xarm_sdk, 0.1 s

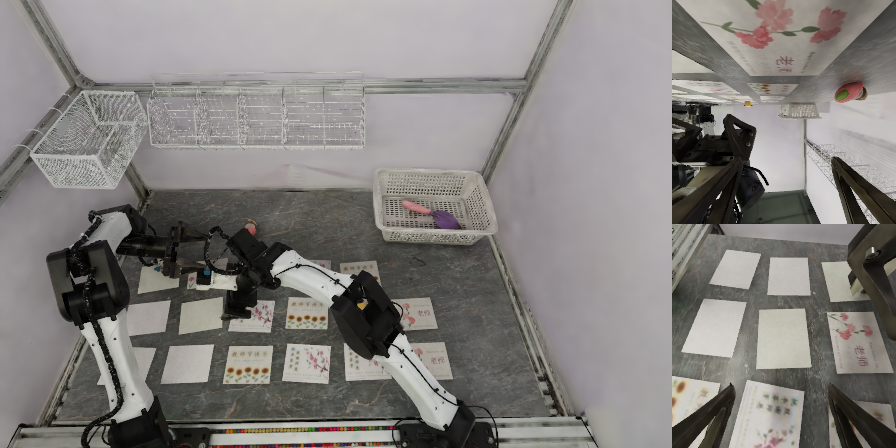R 309 206 67, -10 66 -74, 99 14 -1, 91. L 430 283 106, 13 -90 -42, 99 15 1, 91. Camera -109 -56 883, 63 -2 -78, -2 -100 1
right.set_servo_cartesian([308.7, 206.1, 67.0, -179.6, -42.0, 97.6])
right.set_gripper_position(842)
left.set_servo_cartesian([430.3, 283.4, 106.0, 179.0, 65.3, 97.4])
left.set_gripper_position(842)

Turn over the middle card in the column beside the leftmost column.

right.set_servo_cartesian([308.0, 248.6, 52.5, -179.1, -49.2, 98.2])
right.set_gripper_position(850)
left.set_servo_cartesian([426.1, 296.8, 104.6, 182.4, 64.8, 100.6])
left.set_gripper_position(848)
